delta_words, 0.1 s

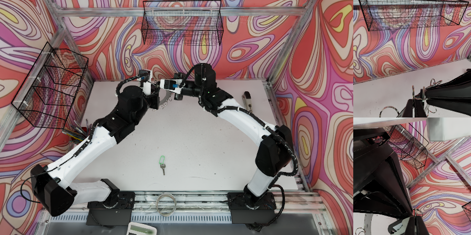R -73 560 540, -94 10 32, 17 -66 73, 1. L -101 572 536, 30 21 93, 95 0 -31, 2. Camera 937, -2 83 56, 100 2 0

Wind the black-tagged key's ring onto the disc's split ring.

R right 1 up 1 away 2 tipnear 4 tipleft 1 close 1 L right 2 down 1 near 1 cw 1 close 2
